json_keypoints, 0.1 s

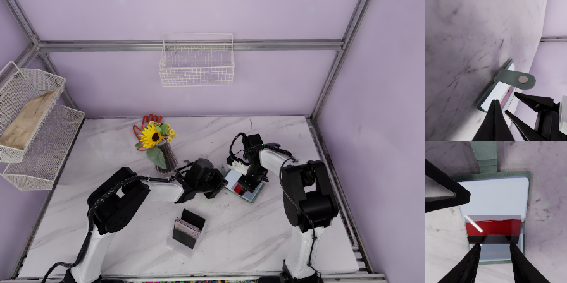R 356 -208 31, 10 13 -99, 77 -64 -1, 44. L 371 -119 23, 40 -67 -63, 35 -52 78, 0. Camera -115 -65 882, 63 -1 -78, -2 -100 0
{"right": {"points": [344.0, -223.2, 149.4, 331.1, -187.2, 31.3, 380.6, -228.3, 30.8]}, "left": {"points": [322.9, -39.1, 97.7, 374.5, -124.6, 30.4, 367.4, -114.3, 14.8]}}

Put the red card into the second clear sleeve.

{"right": {"points": [343.6, -219.3, 142.6, 330.3, -183.6, 24.4, 379.0, -225.2, 23.7]}, "left": {"points": [322.8, -40.0, 96.4, 371.5, -126.9, 28.6, 364.2, -116.2, 12.7]}}
